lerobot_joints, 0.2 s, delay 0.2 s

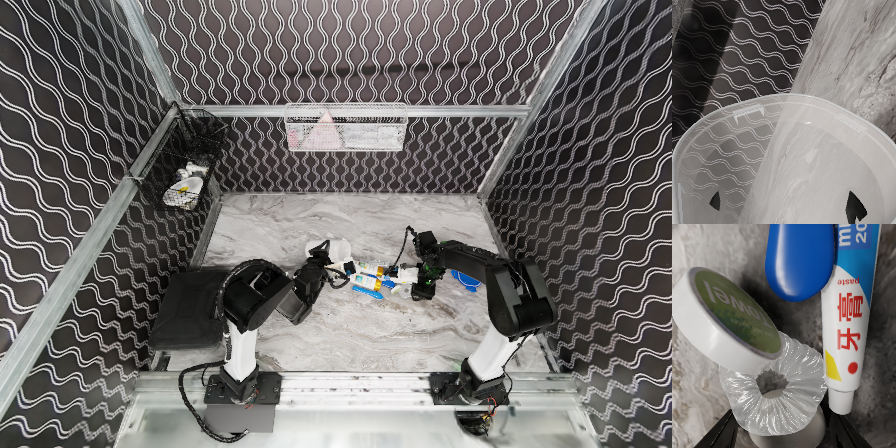R joints 14 101 59 -45 -5 -60, 290 -214 14, 2 10 -99, 96 -26 -1, 57. L joints -36 111 31 72 -15 61, 388 72 97, 92 -36 -16, -29 -37 -88, 76. Camera -126 58 886, 63 0 -78, 0 -100 0
{"right_j1.pos": 14.5, "right_j2.pos": 101.2, "right_j3.pos": 58.7, "right_j4.pos": -44.8, "right_j5.pos": -4.9, "right_j6.pos": -60.1, "right_grip.pos": 61, "left_j1.pos": -36.4, "left_j2.pos": 111.3, "left_j3.pos": 30.9, "left_j4.pos": 71.5, "left_j5.pos": -14.8, "left_j6.pos": 60.6, "left_grip.pos": 81}

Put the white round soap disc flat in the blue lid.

{"right_j1.pos": 14.5, "right_j2.pos": 101.7, "right_j3.pos": 58.5, "right_j4.pos": -43.8, "right_j5.pos": -4.0, "right_j6.pos": -60.2, "right_grip.pos": 46, "left_j1.pos": -36.4, "left_j2.pos": 111.3, "left_j3.pos": 30.9, "left_j4.pos": 71.5, "left_j5.pos": -14.8, "left_j6.pos": 60.6, "left_grip.pos": 37}
